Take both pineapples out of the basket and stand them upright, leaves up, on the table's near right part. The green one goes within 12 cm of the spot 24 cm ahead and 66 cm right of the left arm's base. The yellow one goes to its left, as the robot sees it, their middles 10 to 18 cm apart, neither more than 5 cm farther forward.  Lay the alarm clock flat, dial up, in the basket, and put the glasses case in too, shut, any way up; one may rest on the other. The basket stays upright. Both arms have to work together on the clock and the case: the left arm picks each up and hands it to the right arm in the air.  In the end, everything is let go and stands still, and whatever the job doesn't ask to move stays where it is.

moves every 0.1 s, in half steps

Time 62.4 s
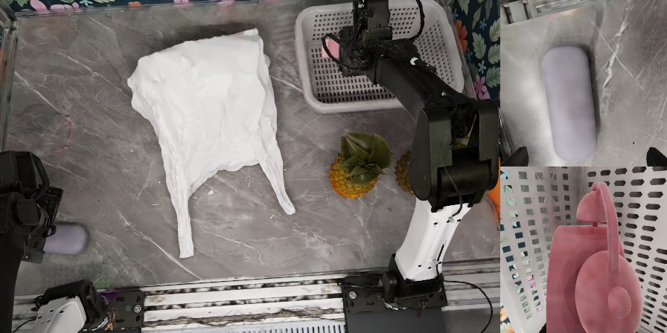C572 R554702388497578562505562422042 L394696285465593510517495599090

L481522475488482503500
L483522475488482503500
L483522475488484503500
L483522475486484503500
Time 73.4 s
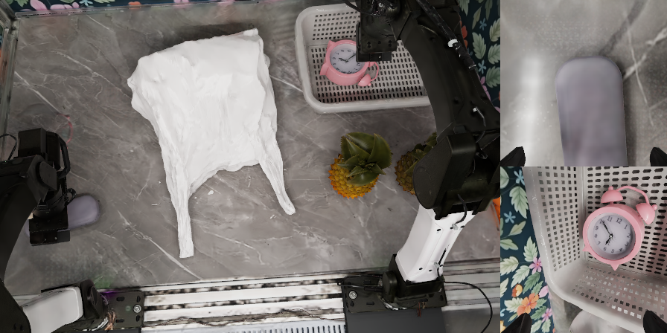C572 R555673378497588548506548412085 L394709290466594491479501598094

L498498492
L498498496
hold
hold
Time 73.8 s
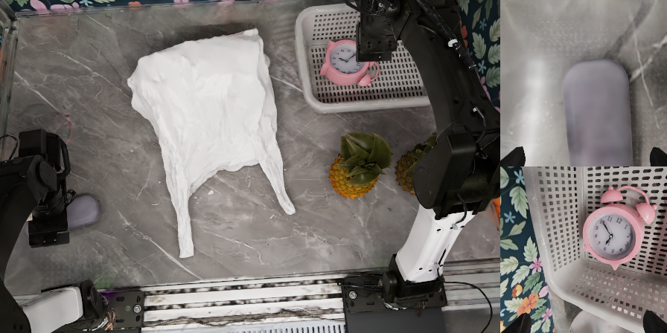C572 R555673378497588548506548412085 L394709289465593490478503598094

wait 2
L500504508500496500500
L497506516500492500500
L495512520500490500500
L495518520502488500500
L491524516504490500500
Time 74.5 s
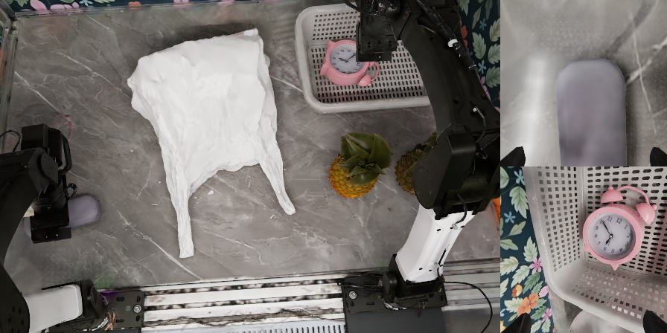C572 R555673378497588548506548412085 L394710291466593487475505597094

L489526511504492500500
L487530509506494500500
L486534501504496500500
L490530495
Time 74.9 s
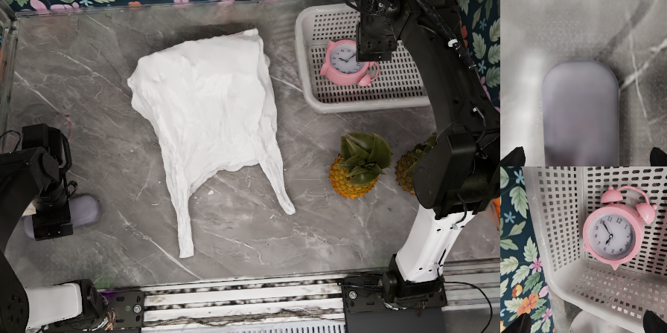C572 R555673378497588548506548412085 L392714293466593487472503596094

L490530493
L490526493
L490528491
L492524492
